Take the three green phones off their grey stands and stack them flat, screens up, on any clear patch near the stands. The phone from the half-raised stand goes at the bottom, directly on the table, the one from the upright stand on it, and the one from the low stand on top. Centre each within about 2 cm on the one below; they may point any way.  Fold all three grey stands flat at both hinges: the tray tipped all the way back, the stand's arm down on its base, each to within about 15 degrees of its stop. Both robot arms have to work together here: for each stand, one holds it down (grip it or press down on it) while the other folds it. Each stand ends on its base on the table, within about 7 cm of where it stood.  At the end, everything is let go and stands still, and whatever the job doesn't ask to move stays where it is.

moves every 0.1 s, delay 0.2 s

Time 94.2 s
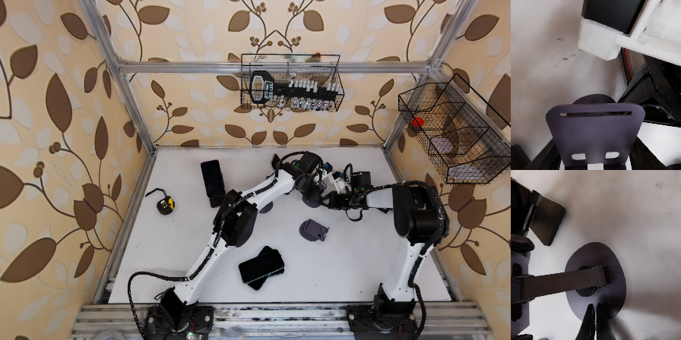C549 R567718398436565541576560524000 L561705400552581529548501412057

R502509494495501499500 L499503498
R502509494495501499500 L499503498
R502509494495501499500 L498503498
R502509494495501499500 L498503497
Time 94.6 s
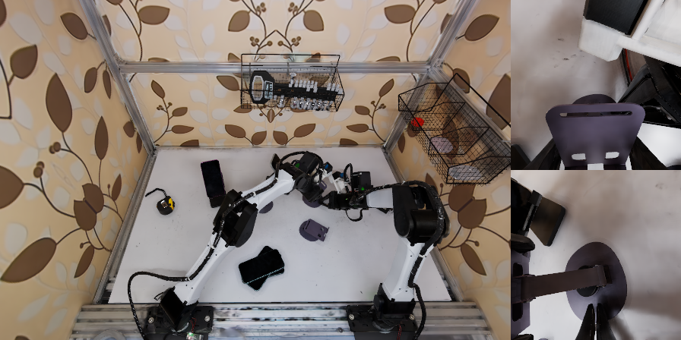C549 R567718398436565542576560524000 L561705400552580530549501413057

R502509494496501499500 L498503498
R502509494496501499500 L498503498
R502508495496501499500 L498503498
R502508494496501499500 L498503498
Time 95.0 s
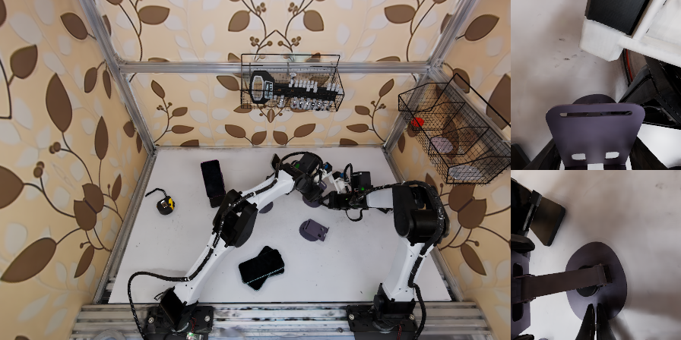C549 R567718398436565541576560524000 L561705400552580530550501413057

R502508495496501499500 L498503498
R502508495496501499500 L498503498
R502508495496501499500 L498502498
R502508495496501499500 L499502498
R502508495496501499500 L499502498
R502508495496501499500 L499502498
R502508495496501499500 L499502498
R502508496497501499500 L499502498
R502508496497501499500 L502499500500500499523
R502508495496501499500 L506496502502500497523
R502508495496501499500 L509493505504500493520
R502508495496501499500 L511486510508500489500
